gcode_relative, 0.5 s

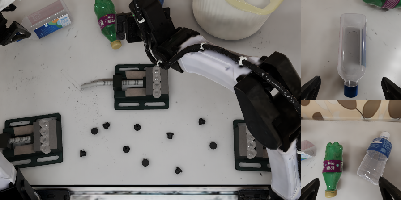R 466 44 110, 74 34 -58, 27 -94 -20, 94. L 473 364 82, 29 -50 -82, -85 -52 1, 94. Camera -34 3 878, 33 1 -94, 0 -100 -1

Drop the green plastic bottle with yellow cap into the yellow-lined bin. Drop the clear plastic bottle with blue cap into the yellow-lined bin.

T1 G91 G1 X13.7 Y37.5 Z-5.2 A0.8 B2.4 C1.6 S94.0
T2 G91 G1 X0.4 Y0.4 Z-0.3
